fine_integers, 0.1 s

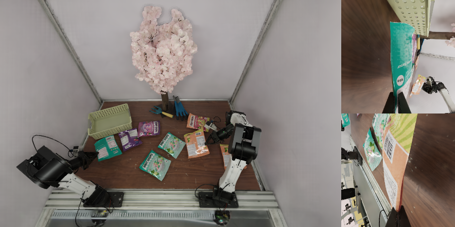R 280 -275 106, -20 75 -63, 30 -56 -77, 4. L 227 398 76, 68 -60 -42, 31 -29 91, 5. Camera -125 -71 871, 65 2 -76, 1 -100 -2
27993,-27508,10552,-22019,-4506,672,367,22748,39755,7611,18714,8310,5378,518

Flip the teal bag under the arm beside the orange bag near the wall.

27402,-27329,10815,-21916,-4331,993,0,22484,39334,9119,18474,8315,5269,0
